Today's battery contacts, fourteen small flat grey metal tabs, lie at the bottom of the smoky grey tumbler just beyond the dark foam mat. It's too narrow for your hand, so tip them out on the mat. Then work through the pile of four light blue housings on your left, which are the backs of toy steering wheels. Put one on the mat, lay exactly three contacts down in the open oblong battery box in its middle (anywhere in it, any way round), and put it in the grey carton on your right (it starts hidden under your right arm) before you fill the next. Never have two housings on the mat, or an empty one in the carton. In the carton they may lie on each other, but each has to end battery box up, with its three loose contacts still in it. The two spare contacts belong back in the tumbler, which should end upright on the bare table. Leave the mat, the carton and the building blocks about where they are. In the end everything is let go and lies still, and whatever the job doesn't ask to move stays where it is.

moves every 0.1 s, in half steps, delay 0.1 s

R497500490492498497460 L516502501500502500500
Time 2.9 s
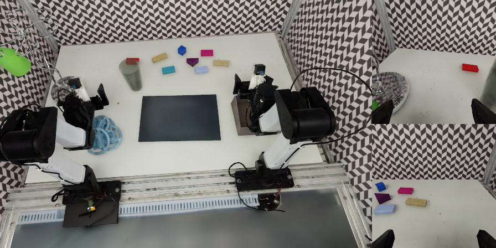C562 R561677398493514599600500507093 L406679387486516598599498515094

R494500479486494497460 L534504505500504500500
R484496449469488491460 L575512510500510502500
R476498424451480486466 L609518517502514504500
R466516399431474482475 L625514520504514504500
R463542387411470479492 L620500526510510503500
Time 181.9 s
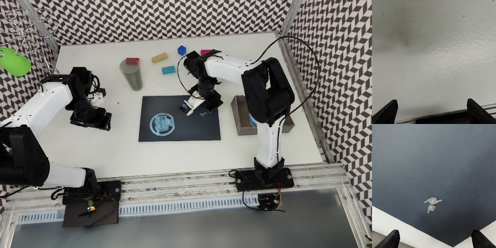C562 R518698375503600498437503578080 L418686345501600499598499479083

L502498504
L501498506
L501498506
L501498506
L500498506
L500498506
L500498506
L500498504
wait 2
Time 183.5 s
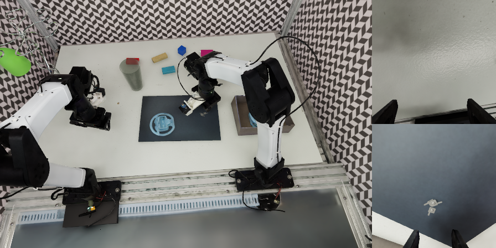C562 R518700374503600498445503583032 L418686346501600499598499480083

R502540494502550500500
R498530502502536502500
R498526504502524502500
R500526502500514500500
R502526498498510500500
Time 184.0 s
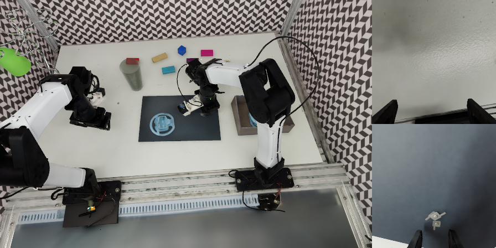C562 R519705373502600499464501593028 L418686346501600499598499480083

R502520496498508498500
R504516496496506498500
R504516494496504498500
R504514494496504498500
R504514494496504498500
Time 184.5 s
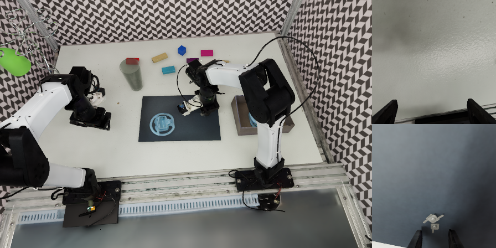C562 R519705373501600500466500594028 L418686346501600499598499480083

R504514494496504498500
R504514494496504498500
R504512496
R502512496
R502510498
R502506498
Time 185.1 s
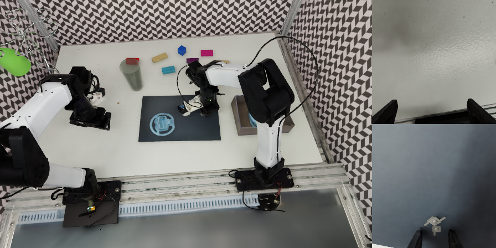C562 R519707373502600499468501595028 L418686346501600499598499480083

hold
hold
hold
R500500500500500500494
R500500500500500500494
R500500500498500500488
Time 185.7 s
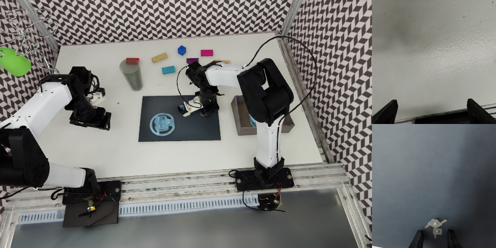C562 R519707373502600499468502595024 L418686346501600499598499480083

R500500500498500500488
R500498500498500500489
R500496498498500500492
R500488498498500500494
R500478498498500500495
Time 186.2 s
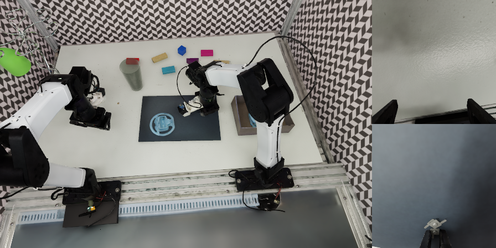C562 R519707373502600499468502595008 L418686346501600499598499480083

R500450498498500500495
R498424502500500500495
R468422497502524502504
R443428489504550502500
R408446474504580502500
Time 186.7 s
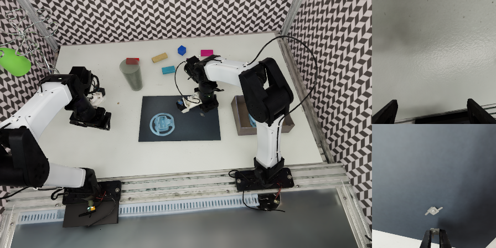C562 R517701373503600497473504596008 L418686346501600499598499480083

R388466467502602500500
R382484468498618500500
R386498468496628498500
R388498471498634498500
R386492472500636498500
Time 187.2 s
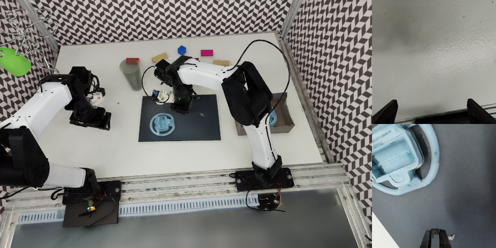C562 R492697367502600498537501593008 L418686346501600499598499480083

R396498475500626500500
R409508478500616500500
R451518484500582498500
R480520494500552498500
R498508500502528498500
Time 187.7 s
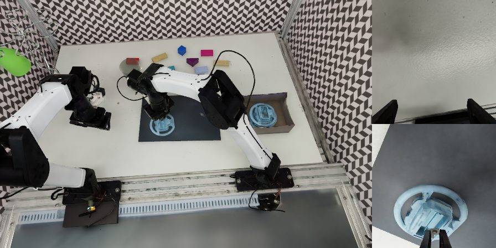C562 R476700362501600497581501559008 L418686346501600499598499480083

R500500506504516500500
R500500506504508500500
R500500506
R498500506
R498500506
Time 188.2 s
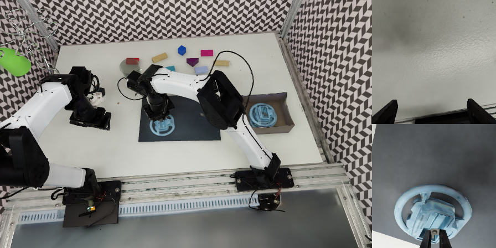C562 R476701362501600497586501551008 L418686346501600499598499480083

R498498506
R500498506
R500498506
R500498504
R500498504
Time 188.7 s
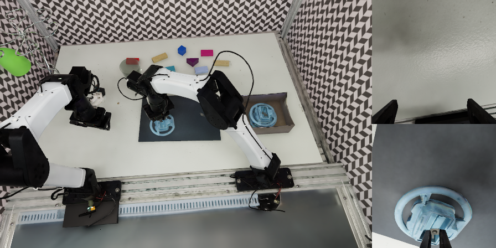C562 R475701362501600497586501551008 L418686346501600499598499480083

hold
hold
hold
hold
R500498500500500500515
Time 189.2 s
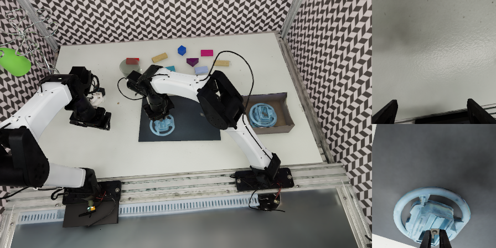C562 R476701362501600498586500551008 L418686346501600499598499480083

R500496500500500500515
R500488500500500500511
R500480500
R514466503500494500500
R528456506500490500500
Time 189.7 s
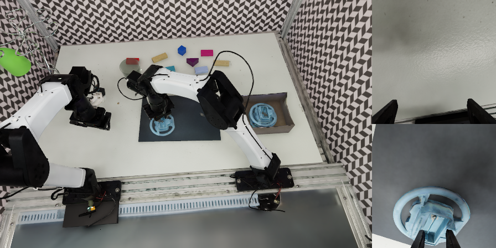C562 R476701362502600498586500551022 L418686346501600499598499480083

R571462518500474500500
R610466525502460502500
R642474536502450504500
R637480545505444508500
R617486546507440511500
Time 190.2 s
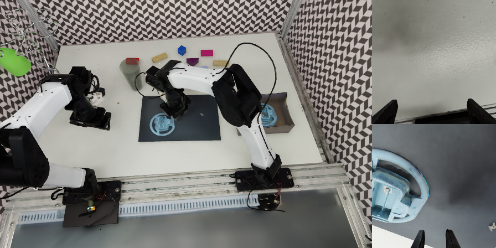C562 R499699365505600494576500565022 L418686346501600499598499480083

R603492541507438511500
R573504534507446511500
R552514526505454510500
R521516518505468508500
R503514512505478508500
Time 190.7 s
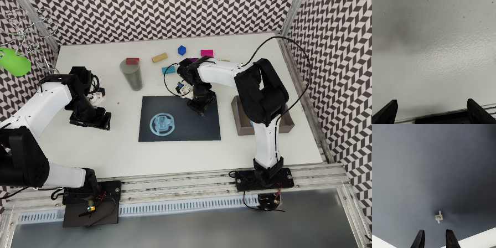C562 R516702370505600495559501581022 L418686346501600499598499480083

R491502509505486508500
R491496507505492506500
R494492503503494506500
R496492502502496504500
R498492500
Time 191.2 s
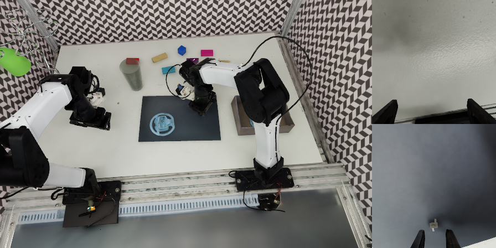C562 R516704372503600497553501585022 L418686346501600499598499480083

R498492500
R498492500
R498492500
R498492500
R498494500
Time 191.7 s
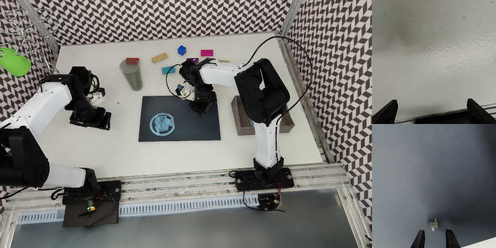C562 R516704372503600498552501586022 L418686346501600499598499480083

hold
hold
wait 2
R500506496498500502505
R500510496498500502505
R498516496
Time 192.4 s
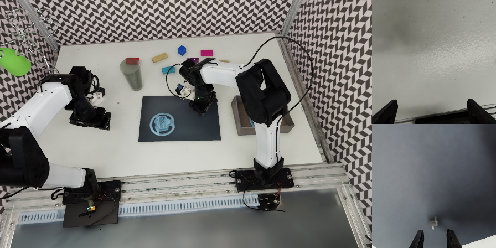C562 R516703371502600498552501586026 L418686346501600499598499480083

R496520498
R496520500
R496520502
R496518502
R496520502
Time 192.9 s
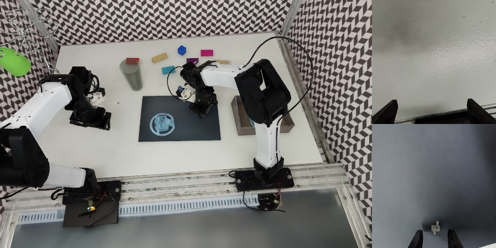C562 R516706371501600498552501586027 L418686346501600499598499480083

R498516500
R498512500
R498510500
R498510498
R498510498
R498510498
R498510500
R498510500
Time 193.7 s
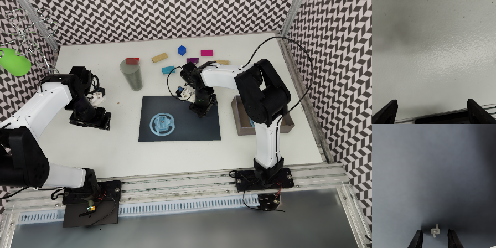C562 R516706371501600499552501586027 L418686346501600499598499480083

R500510500
R498506502
hold
hold
hold
hold
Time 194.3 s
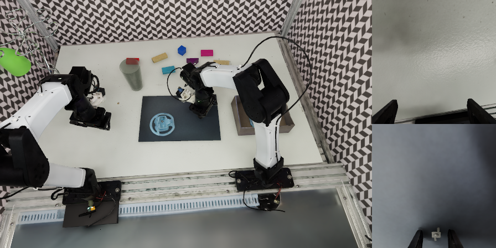C562 R516707371501600497552502586027 L418686346501600499598499480083

hold
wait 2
R500500500500500500494
R500500500500500500494
R502500498500500498488
R502500498500500498488
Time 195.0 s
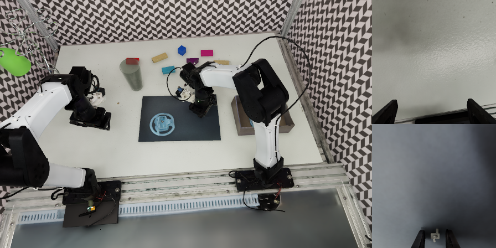C562 R515707371501600498552501586018 L418686346501600499598499480083

R502498498500502500490
R502496496500502500493
R502488496500502500494
R502480496500500500495
R502452496500500500495
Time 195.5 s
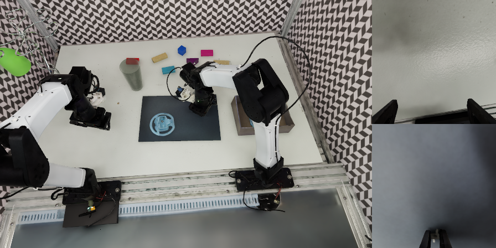C562 R515707372501600498552501586008 L418686346501600499598499480083

R502424496500500500504
R473418490500512500500
R446422477502522500500
R403444456502536500500
R377468440498548498500
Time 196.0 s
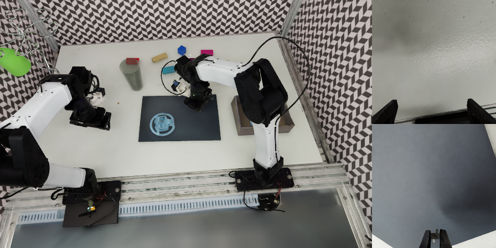C562 R509698372500600499555501583008 L418686346501600499598499480083

R365492437496560496500
R367504439494568496500
R392514449494566496500
R413514459496562496500
R458516474499546494500
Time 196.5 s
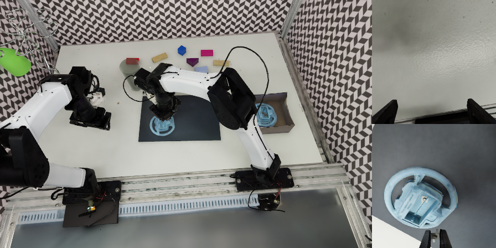C562 R480698361499600499576501566008 L418686346501600499598499480083

R489518487499530494500
R508510495500518494500
R510502499500512496500
R510502499500508496500
R510502499500506496500
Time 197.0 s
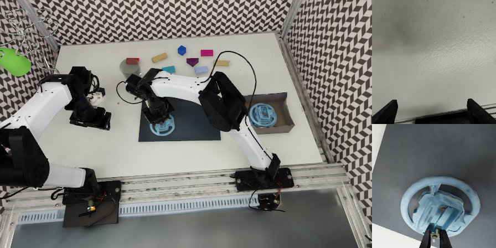C562 R475700358500600498584502554008 L418686346501600499598499480083

R510502499
R510502499
R510502499
R508502499
R506500500
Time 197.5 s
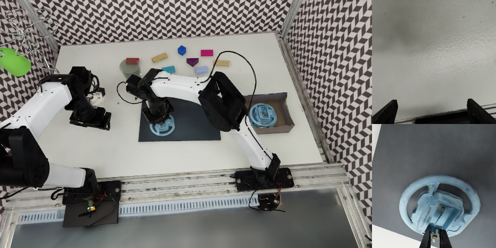C562 R475701358500600497585501552008 L418686346501600499598499480083

R506498500
R504498502
R504498502
hold
hold
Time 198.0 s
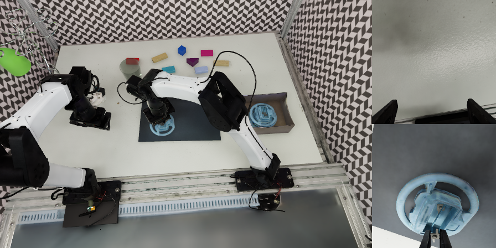C562 R476701358501600497586500552008 L418686346501600499598499480083

hold
hold
R498496500502498500540
R498496500502498502540
R500490500500498502540
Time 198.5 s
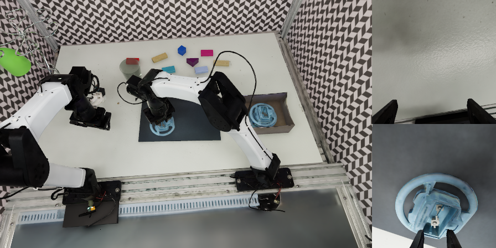C562 R476701358502600498586500552035 L418686346501600499598499480083

R498484500500500502533
R496476502501474506524
R494470505505446510509
R491470507507418515500
R489470509508400519500
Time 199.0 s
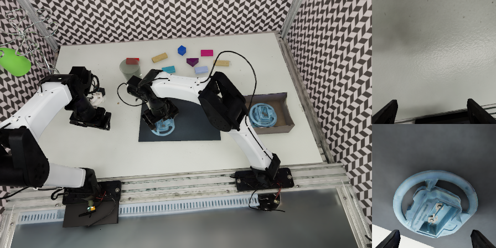C562 R477701358503600497578499563079 L418686346501600499598499480083

R485470511510390525500
R481474514510384527500
R479480514510382529500
R473484514508380529500
R471498510506398527500
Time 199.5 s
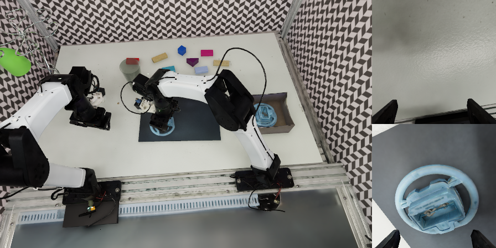C562 R479701359498600498525502597079 L418686346501600499598499480083

R471508506506418525500
R474512502504446520500
R474512500502466518500
R472502502502482518500
R474498502501490516500
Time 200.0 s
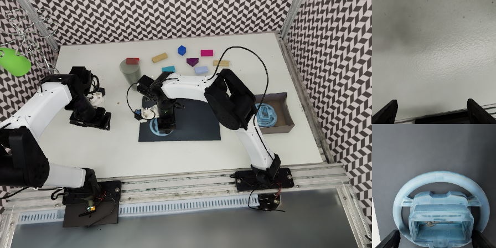C562 R478705360493600497486502599079 L418686346501600499598499480083

R478494500499494514500
R478490500499494512500
R478490500499496512500
R480490500499496512500
R480490500499496512500
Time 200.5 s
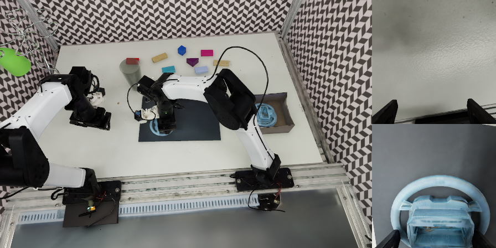C562 R478706360492600497484501599079 L418686346501600499598499480083

R482492501499498510500
R488492499497498508500
R494494500
R498494500
R500494502
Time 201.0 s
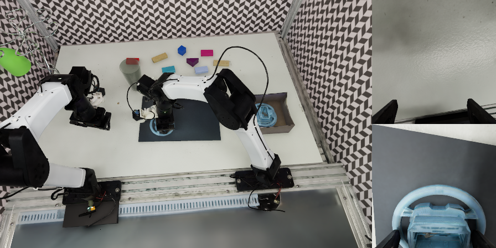C562 R475706360487599496482502598079 L418686346501600499598499480083

R500494502
R500494500
R500496500
R500496500
R500496500
R500496500
R500496500
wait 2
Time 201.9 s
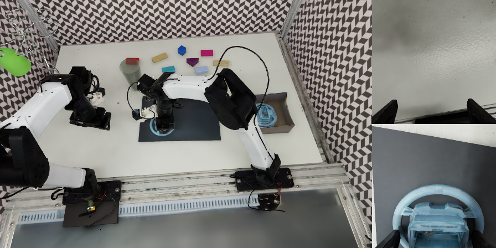C562 R475705360486599496482502598079 L418686346501600499598499480083

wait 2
R500500500502500498494
R500500502502500500494
R500500502502502500488
R502500504502502500488
R502500502500500498488
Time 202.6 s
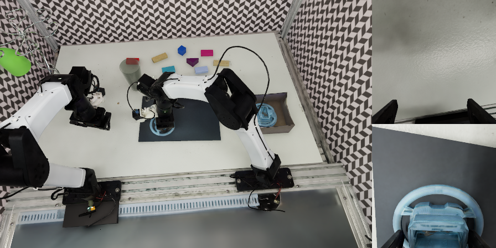C562 R475705360486599496482501598064 L418686346501600499598499480083

R502500502500500498488
R502500500500500498488
R500500502502500500488
R500490502502500500494
R500480502500500500494
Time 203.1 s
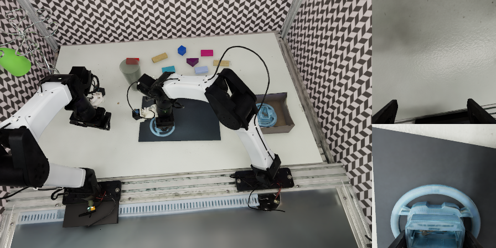C562 R475705360486599496482501598059 L418686346501600499598499480083

R500456502500500500494
R498430502500500500504
R524426500
R554432498500502500500
R603448496496504496500
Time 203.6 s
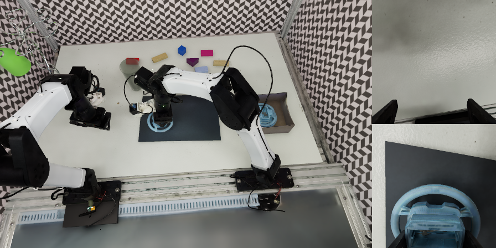C562 R475695362484599498483499598059 L418686346501600499598499480083

R637462499495504494500
R655472499493502493500
R655472497494500496500
R651470492494496498500
R645470490492494499500
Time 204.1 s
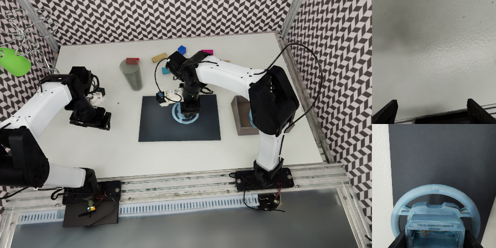C562 R503685365485599501490498600059 L418686346501600499598499480083

R647476488492494499500
R648486486490494499500
R650498482488494499500
R646506482486492501500
R644514480486490501500
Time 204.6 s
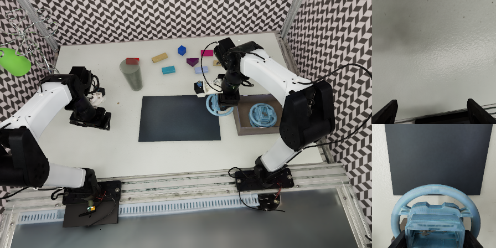C562 R535678367486599503497496600059 L418686346501600499598499480083

R638516479488488503500
R628516481488486505500
R618514482489486507500
R600518482489484507500
R588524485489484507500
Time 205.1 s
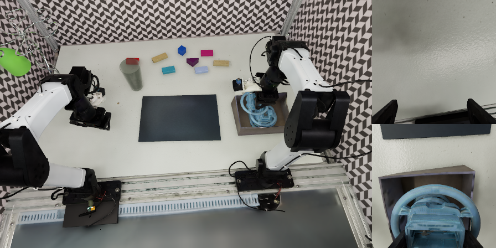C562 R566678368487599502502498600059 L418686346501600499598499480083

R557546491489482509500
R533564495491484509500
R508570497493486507500
R495572494493490507500
R490558497495492508500
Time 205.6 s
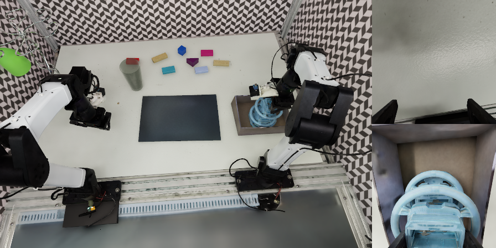C562 R578685366487599499497501600059 L418686346501600499598499480083

R492548499495496508500
R492538499495496508500
R490536495493498507500
R489530493491498507500
R487526491491498509500
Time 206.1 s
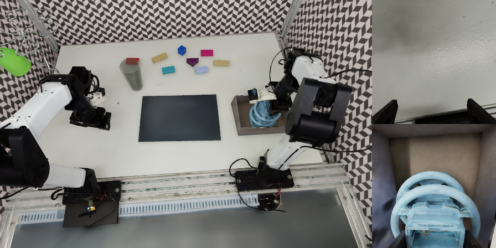C562 R579690367487599501496499600059 L418686346501600499598499480083

R487524489491498509500
R487522489491498509500
R485524487489498509500
R485522487489498509500
R489520487491498507500
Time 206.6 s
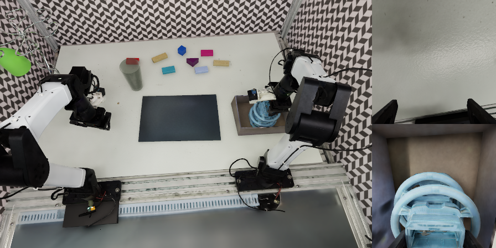C562 R578691367486599500496500600059 L418686346501600499598499480083

R493510491494498505500
R494504496
R496502498
R498502498
R498500496
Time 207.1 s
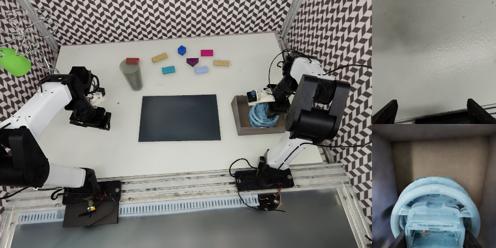C562 R577693366484599497495502600059 L418686346501600499598499480083

R498500498
R496500498
R496500498
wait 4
R498500496500500500524
R498500498500500500524
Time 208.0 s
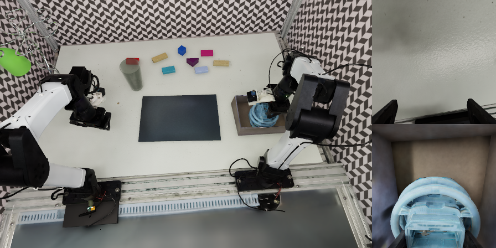C562 R577693366483599497495503600063 L418686346501600499598499480083

R502496498500500498515
R504492502
R505480506
R505468510
R515436513504500494500
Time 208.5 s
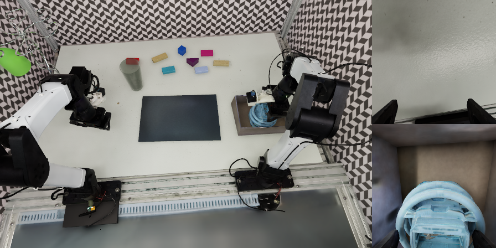C562 R576693365481598494495505600082 L418686346501600499598499480083

R523410514506500495500
R538410507504500496500
R547420496
R543446486
R531464487
